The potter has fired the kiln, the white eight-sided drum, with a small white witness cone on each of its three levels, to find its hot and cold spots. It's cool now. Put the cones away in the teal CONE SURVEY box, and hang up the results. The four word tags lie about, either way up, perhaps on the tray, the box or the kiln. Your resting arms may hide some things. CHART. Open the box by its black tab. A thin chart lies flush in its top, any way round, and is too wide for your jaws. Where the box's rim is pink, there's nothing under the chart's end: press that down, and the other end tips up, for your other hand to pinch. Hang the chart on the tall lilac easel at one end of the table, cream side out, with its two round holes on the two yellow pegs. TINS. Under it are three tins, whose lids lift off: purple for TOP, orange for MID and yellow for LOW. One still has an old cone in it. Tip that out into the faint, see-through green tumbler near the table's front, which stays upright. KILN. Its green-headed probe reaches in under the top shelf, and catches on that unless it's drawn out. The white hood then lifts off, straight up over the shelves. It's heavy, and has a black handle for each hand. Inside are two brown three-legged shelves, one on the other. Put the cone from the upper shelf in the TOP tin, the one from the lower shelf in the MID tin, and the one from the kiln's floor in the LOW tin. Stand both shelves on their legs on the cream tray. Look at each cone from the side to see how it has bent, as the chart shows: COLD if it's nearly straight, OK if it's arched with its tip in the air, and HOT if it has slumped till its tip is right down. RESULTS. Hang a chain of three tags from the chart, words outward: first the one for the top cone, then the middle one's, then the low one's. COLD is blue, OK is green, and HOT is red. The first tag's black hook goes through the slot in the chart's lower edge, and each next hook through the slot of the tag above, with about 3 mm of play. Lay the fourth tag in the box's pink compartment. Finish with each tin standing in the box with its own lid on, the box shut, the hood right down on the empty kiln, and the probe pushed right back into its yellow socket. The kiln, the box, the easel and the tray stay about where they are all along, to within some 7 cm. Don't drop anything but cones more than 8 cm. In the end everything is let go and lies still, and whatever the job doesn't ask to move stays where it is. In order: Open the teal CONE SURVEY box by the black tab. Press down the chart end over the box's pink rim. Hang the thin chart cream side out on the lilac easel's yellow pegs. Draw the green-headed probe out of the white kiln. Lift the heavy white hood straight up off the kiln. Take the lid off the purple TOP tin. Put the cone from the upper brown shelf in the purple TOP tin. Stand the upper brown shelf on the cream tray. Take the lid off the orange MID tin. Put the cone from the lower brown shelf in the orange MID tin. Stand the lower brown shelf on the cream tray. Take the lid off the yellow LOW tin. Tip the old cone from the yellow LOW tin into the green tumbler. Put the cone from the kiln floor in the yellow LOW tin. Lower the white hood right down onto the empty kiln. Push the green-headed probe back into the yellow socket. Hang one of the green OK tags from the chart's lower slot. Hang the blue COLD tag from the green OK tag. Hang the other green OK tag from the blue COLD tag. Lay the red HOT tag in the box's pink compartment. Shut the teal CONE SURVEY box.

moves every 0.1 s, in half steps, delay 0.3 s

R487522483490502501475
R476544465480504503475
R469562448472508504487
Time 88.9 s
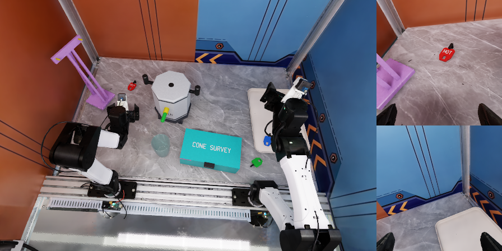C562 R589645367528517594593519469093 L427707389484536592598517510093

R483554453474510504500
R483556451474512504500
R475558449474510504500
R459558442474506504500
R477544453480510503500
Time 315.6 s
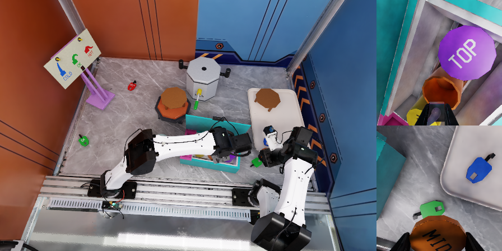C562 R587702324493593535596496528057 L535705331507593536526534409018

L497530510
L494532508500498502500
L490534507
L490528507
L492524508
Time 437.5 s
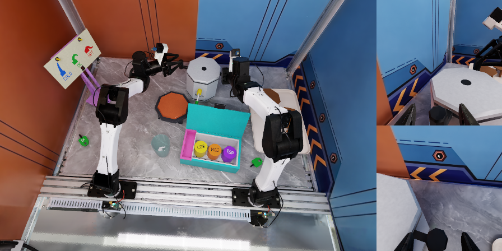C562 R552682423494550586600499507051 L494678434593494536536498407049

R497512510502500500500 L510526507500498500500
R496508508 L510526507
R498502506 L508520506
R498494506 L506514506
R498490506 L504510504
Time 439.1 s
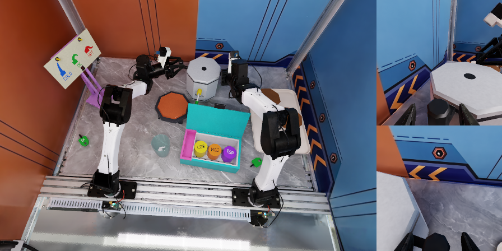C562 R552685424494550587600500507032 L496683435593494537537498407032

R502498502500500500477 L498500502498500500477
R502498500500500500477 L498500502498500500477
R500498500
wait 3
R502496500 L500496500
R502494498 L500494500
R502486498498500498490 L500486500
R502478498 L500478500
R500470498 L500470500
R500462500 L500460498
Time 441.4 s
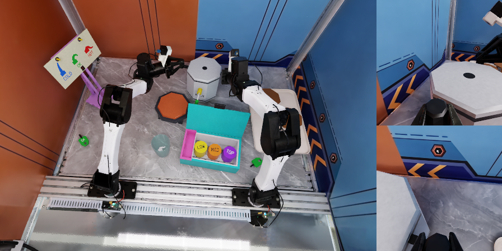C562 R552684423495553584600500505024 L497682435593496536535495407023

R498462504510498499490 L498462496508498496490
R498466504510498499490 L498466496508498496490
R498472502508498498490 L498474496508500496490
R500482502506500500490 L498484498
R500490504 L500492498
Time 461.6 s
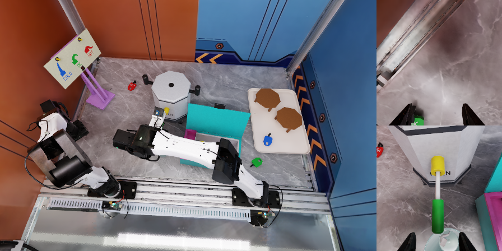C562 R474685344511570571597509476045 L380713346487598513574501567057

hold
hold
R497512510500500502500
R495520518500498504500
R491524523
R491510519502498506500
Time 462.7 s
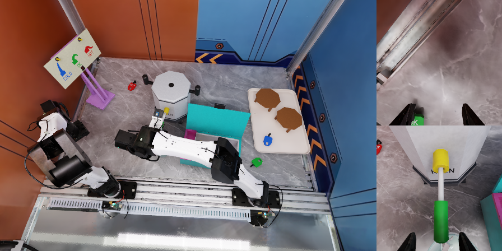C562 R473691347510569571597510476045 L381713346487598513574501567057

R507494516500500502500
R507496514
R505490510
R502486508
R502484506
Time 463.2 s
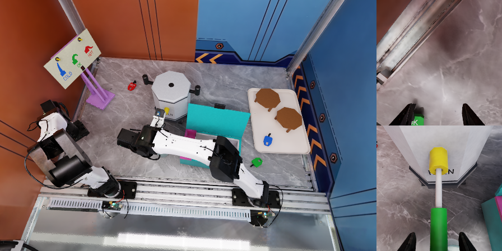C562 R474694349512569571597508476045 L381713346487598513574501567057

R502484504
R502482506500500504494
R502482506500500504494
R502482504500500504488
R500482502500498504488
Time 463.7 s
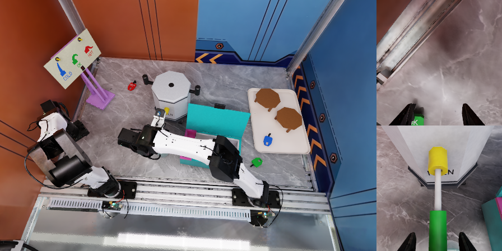C562 R474694349512569571597508476042 L381713346487598513574501567057

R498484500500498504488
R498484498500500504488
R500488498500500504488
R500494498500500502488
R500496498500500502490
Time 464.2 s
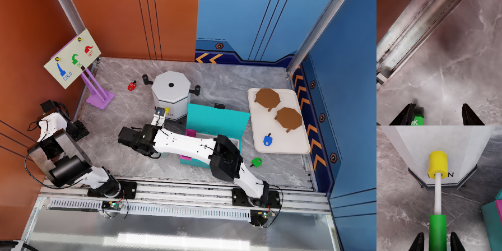C562 R474693350511569571597508476023 L381713346487598513574501567057

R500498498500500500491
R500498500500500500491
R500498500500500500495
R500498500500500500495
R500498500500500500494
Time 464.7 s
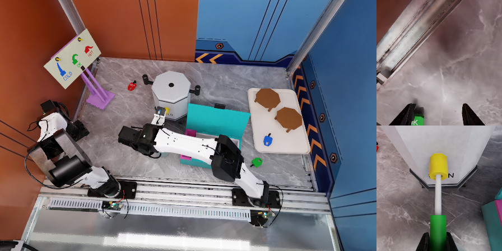C562 R474692350511569571597509476016 L381713346487598513574501567057

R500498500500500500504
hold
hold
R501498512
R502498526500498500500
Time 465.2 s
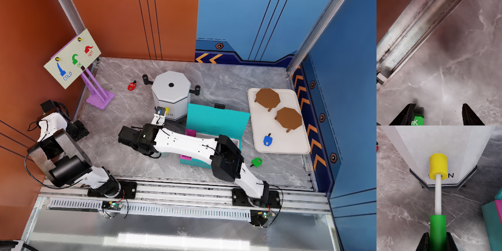C562 R474692350511569571597509476016 L381713346487598513574501567057

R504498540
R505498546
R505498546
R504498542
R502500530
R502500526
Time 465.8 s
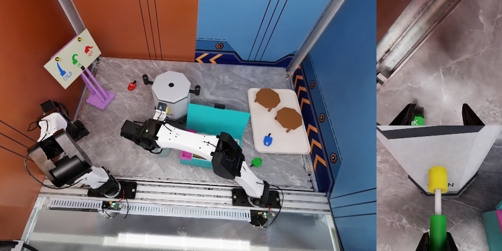C562 R476692356511570571597509476016 L381713346487598513574501567057

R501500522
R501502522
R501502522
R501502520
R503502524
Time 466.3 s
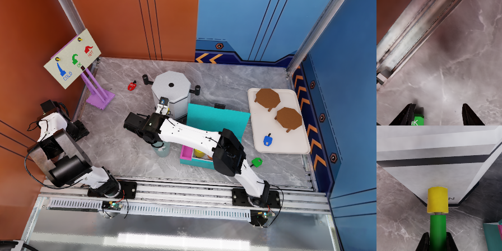C562 R477692361511570570597508477016 L381713346487598513574501567057

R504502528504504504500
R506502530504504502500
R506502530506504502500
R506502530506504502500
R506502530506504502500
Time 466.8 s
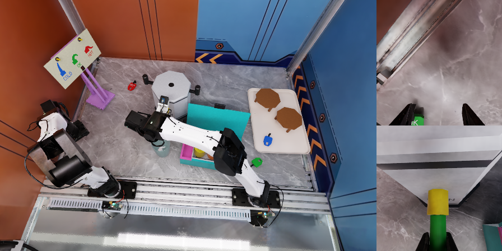C562 R477692361510571570597508478016 L381713346487598513574501567057

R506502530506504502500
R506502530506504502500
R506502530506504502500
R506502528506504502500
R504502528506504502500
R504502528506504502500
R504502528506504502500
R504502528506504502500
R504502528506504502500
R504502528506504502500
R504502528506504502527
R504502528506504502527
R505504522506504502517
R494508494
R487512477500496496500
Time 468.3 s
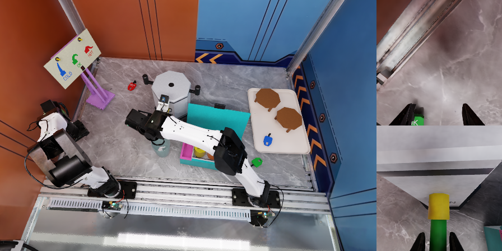C562 R479691366510570570596510476041 L381713346487598513574501567057

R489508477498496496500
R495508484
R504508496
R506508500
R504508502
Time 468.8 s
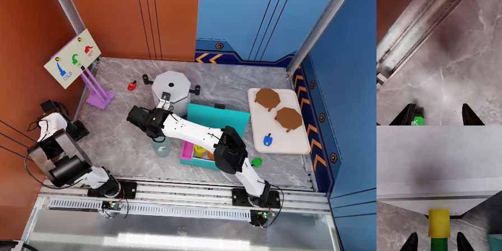C562 R478691365510569572597511477041 L381713346487598513574501567057

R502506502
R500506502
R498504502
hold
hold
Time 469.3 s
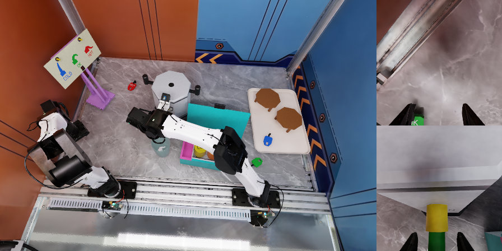C562 R478692365511569571597509476041 L381713346487598513574501567057

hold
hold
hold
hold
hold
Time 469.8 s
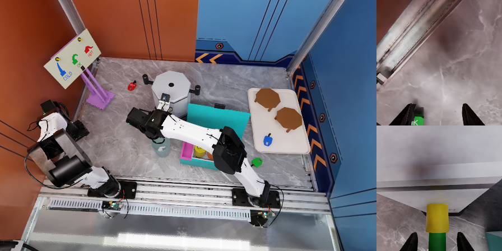C562 R478692365511569571597509476041 L381713346487598513574501567057

R503488486498500498500 L508502471500508498500
R506478472 L519500443498518498500
R510470459498502496500 L529502416498526496500
R510474461498502494500 L531502422496526494500
R502460458 L531506418496520494500
R500454460500498500500 L531512414498516496500
R500454458 L534516398498510498500
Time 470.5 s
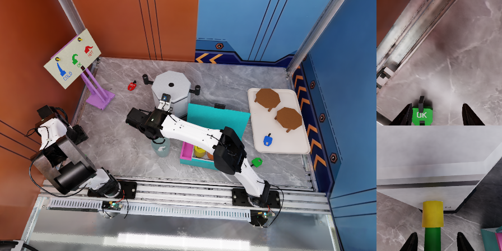C562 R479689361513570570596507475041 L381712336487598515579502561057

R502470466 L531510422500508498500
R525456480498496496500 L528510458498510494500
R550448495494492494500 L525514482498510492500
R562444500492490492500 L523516491497508490500
R575428508490490497500 L521516491498504492500
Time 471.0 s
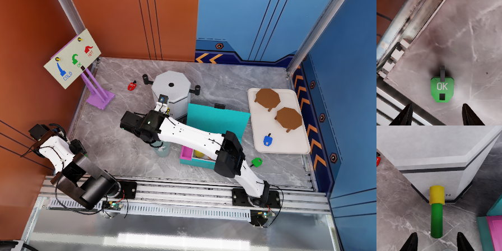C562 R478683356511570570597508476041 L383712323484597516581504559057

R577428513488490499500 L521516491498504492500
R579438513486488497500 L521516491498502492500
R556464505486488497500 L517512491498502492500
R556470505486486497494 L512506495
R556472507486486499494 L506500500
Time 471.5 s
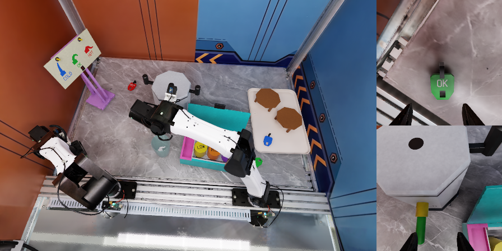C562 R489671360511572569597506478041 L384713323486598515582503557057

R569464514486486499492
R553464511490488503495
R555468509488488505500
R558476507486488503500
R569478510484488503500
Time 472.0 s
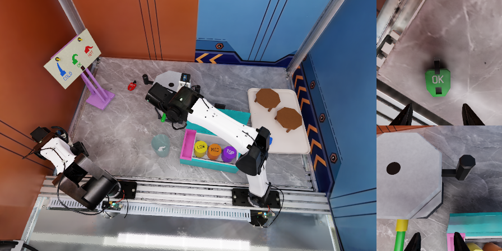C562 R502664366511575566598503479032 L386714322489598515582501557057

R554482507488490503500
R558486501488488505500
R560492498486488505500
R570492502484488507500
R552488505488490509500
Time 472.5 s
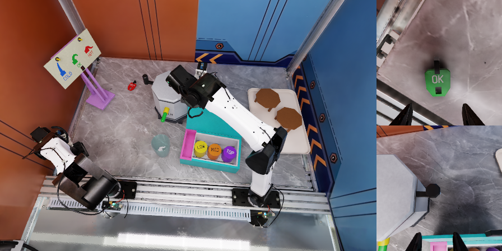C562 R514660371511578562598502479032 L386714322489598515582501557057

R550494501488490509500
R552504497486488507500
R566510498482490507500
R550502497488492509500
R548504497491492511500
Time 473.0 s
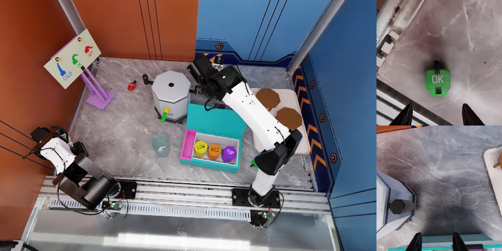C562 R528660374511583555598501479032 L386714322489598515582501557057

R550512493489490511500
R560518496487492513500
R546508501493494512500
R540512504495494512500
R540516504495494514500
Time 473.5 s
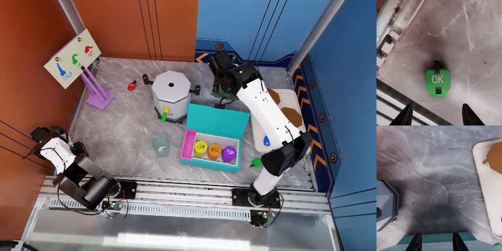C562 R544664376512588547597499476032 L386713322489598515582501557057

R552522505495494514500
R542514505497496512500
R538516504499494512500
R538520504501494514500
R550530503499496514500
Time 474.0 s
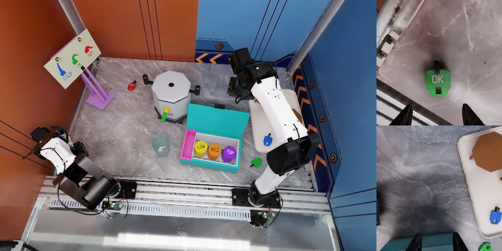C562 R559669378513591539595499470032 L386713322489598515582501557057

R540520506501496512500
R536520504503494512500
R536526500501494512500
R548536495499494512500
R536524498501494512500
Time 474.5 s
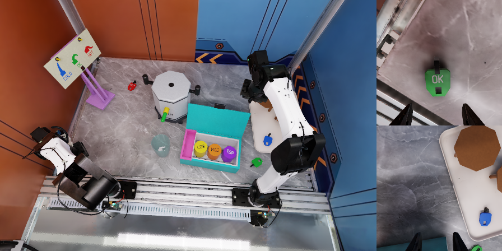C562 R571675379513593535594500466032 L386713322489598515582501557057

R532526494503492512500
R531532490501490512500
R541542482499492512500
R531528486501492510500
R525530482503490510500
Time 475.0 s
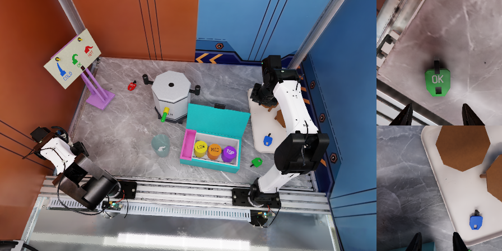C562 R583683376511595529593500464032 L386713322489598515582501557057

R523534477503486510500
R530546466499486510500
R523532475500488508500
R517532475502488508500
R514538471502486508500
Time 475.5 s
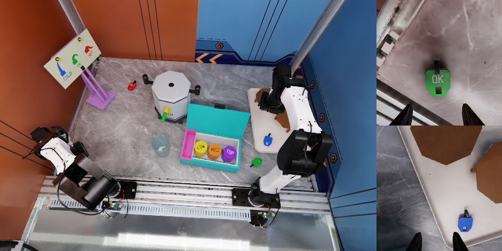C562 R594693370510597522593499463032 L386713322489598515582501557057

R518550461498486508500
R516540469500488508500
R509534475502488508500
R499530480504488508500
R497530478502490508500
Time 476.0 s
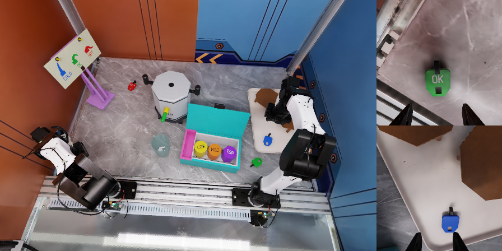C562 R601702362509598515593497464032 L386713322489598515582501557057

R495524482502492508500
R493518486504492508500
R491516488504492508500
R489516487504492508500
R489514489504492508500
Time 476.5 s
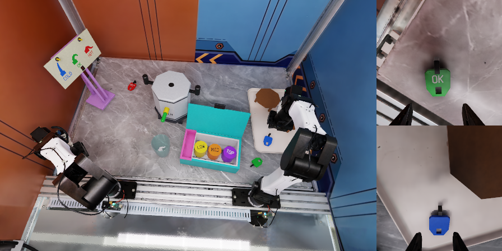C562 R604708358509599512594496466032 L386713322489598515582501557057

R489514489504494508500
R489512489504494508500
R487508491504494508500
R486506493504494508500
R484502497504494508500
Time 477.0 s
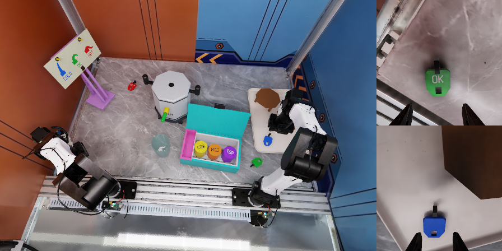C562 R606712356508599511594496467032 L386713322489598515582501557057

R484502495505494510500
R484502495505496510500
R484502495505496510500
R484502497504496508500
R488498501504496506500
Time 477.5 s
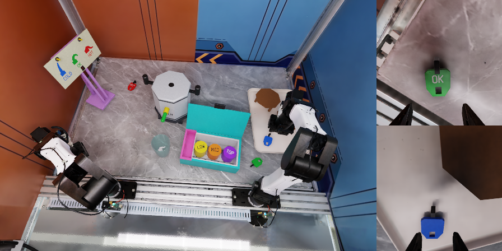C562 R606712355507599511595496468032 L386713322489598515582501557057

R494498502
hold
hold
hold
hold
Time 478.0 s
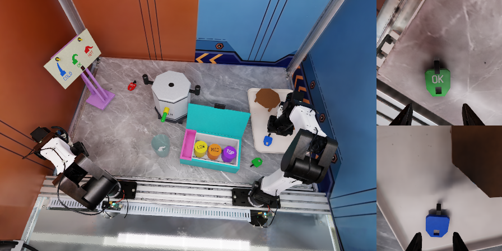C562 R604712355504599513595500470032 L386713322489598515582501557057

L488516509504496504500
L481530517508494506500
L477540523510492507500
L485536517506494504500
L493534512
L497532510502498500500
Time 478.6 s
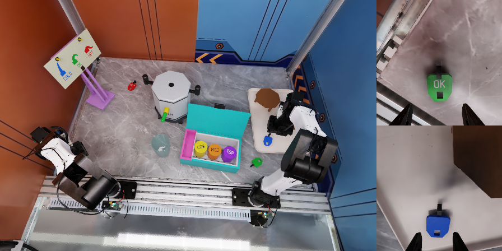C562 R604712355504599513595500470032 L384716324486598517581502558057

L502536504
L504536502
L504530502
L506528502498500496500
L506528500
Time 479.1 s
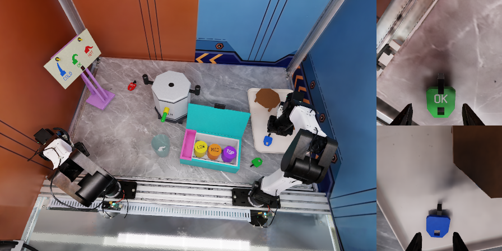C562 R604712355504599513595500470032 L383720325485597517580501560057

L508532500
L508528498
L508522498
L506516500
L506514500
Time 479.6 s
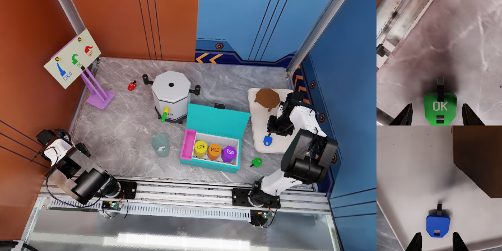C562 R604712355504599513595500470032 L383723325486598517580501561057

L508514498
L508514496
L508512496
L504508498
hold
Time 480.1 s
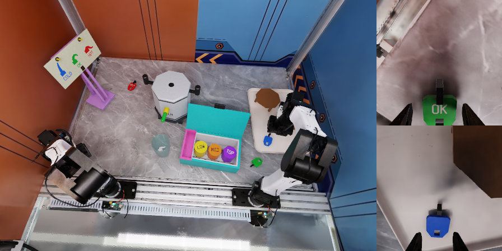C562 R604712355504599513595500470032 L383724325486598517580501560057

hold
hold
hold
hold
L502500500498502498495
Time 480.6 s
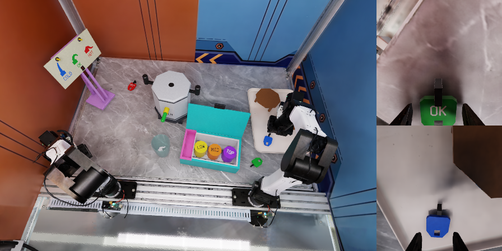C562 R604712355504599513595500470032 L384725325487598517580501560056

L502500500498502498495
L500500500500502498492
L500498500500500500492
L500498500500500500492
L500498502500500500492
L500498500500500500492
L500498500500500500492
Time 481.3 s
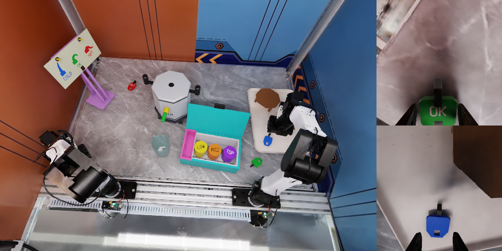C562 R604712355504599513595500470032 L384726325487598516580501560045

L500498500500500500492
L500498500500500500492
L500498500500500500495
L500498500500500500495
L500498500500500500506
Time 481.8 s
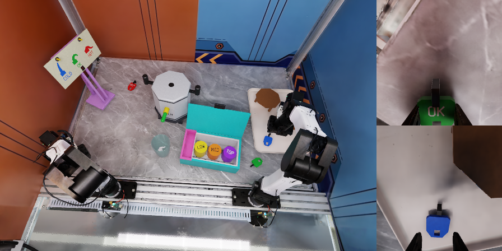C562 R604712355504599513595500470032 L384726325487598516580501560038

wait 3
L504474498500500498500
L508450496498500496500
L501422520506488508500
L497410544515476519500
L500412570522470527500
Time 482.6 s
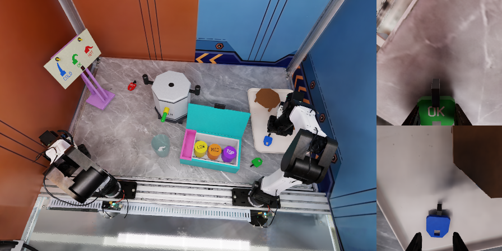C562 R604712355504599513595500470032 L385723324489598515580500560038

L499416584526466533500
L496416602532464536500
L493412615536462540500
L489406625543460544500
L488402631545460543500
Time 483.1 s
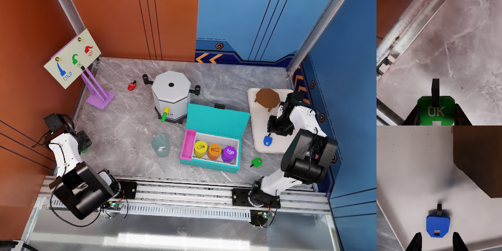C562 R604712355504599513595500470032 L389706341471592526576506565038

L487412615542462540500
L484420601540464538500
L485426587538466534500
L491428587538470532500
L495426588538472532500
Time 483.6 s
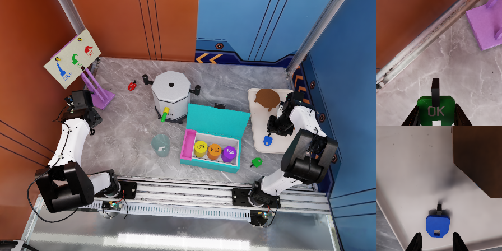C562 R604712355504599513595500470032 L393694361451580536568509573038

L499426586536474532500
L501426586536474532500
L503428584536476530500
L505428582536476530500
L503434584534476528500
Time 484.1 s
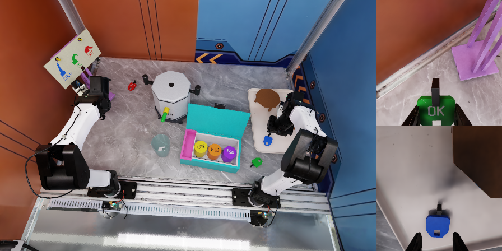C562 R604712355504599513595500470032 L397685377436565541560509580038

L503438580532478526500
L500446570527480524500
L497454556525484521500
L489460547523484519500
L484468539521486515500
